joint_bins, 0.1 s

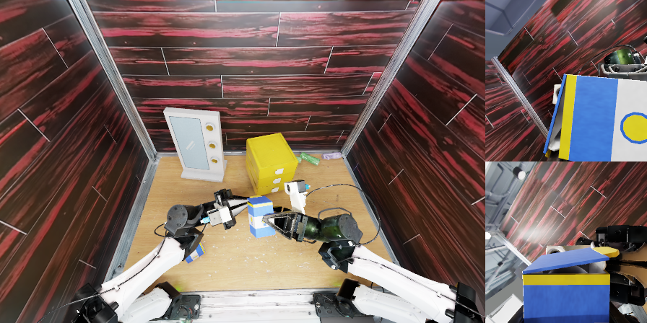R joints 48 58 38 46 -35 69, 147 1 418, 7 93 36, 60 24 -76, 49. L joints -34 64 39 57 46 15, 195 26 416, 8 -93 37, -76 -30 -58, 0. Camera -76 60 882, 66 -2 -75, -2 -100 1

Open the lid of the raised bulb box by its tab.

128 128 128 128 128 128 136 129 129 133 124 129 128 0
